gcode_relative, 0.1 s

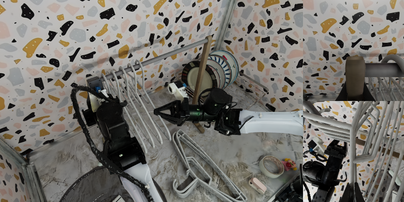R 444 94 344, 51 85 13, 28 -3 -96, 6. L 568 249 416, 100 -7 -1, -7 -100 -1, 17. Camera 134 338 870, 52 -37 -77, -56 -83 1

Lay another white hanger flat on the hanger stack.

T1 G91 G1 X-0.1 Y0.1 Z8.1 A0.0 B0.0 C0.0 S0.0
T2 G91 G1 X0.0 Y0.0 Z0.0 A0.0 B0.0 C0.0 S0.0
